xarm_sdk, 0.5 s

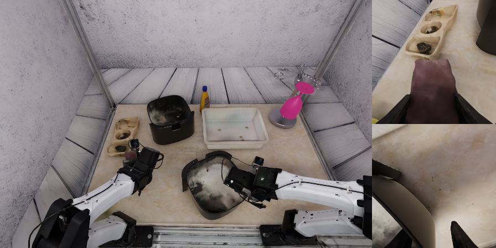R 162 -170 102, 47 -12 -87, -38 -92 -8, 46. L 274 298 116, 68 42 -59, 37 -90 -22, 53. Camera -176 53 880, 65 2 -76, 0 -100 -3
right.set_servo_cartesian([161.9, -170.2, 102.3, -174.6, -28.8, -24.9])
right.set_gripper_position(459)
left.set_servo_cartesian([274.2, 298.0, 115.8, -159.5, -50.8, 6.0])
left.set_gripper_position(523)

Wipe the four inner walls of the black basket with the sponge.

right.set_servo_cartesian([161.8, -170.3, 102.2, -174.6, -28.7, -24.9])
right.set_gripper_position(464)
left.set_servo_cartesian([266.6, 333.2, 71.4, -183.2, -62.3, 47.6])
left.set_gripper_position(125)
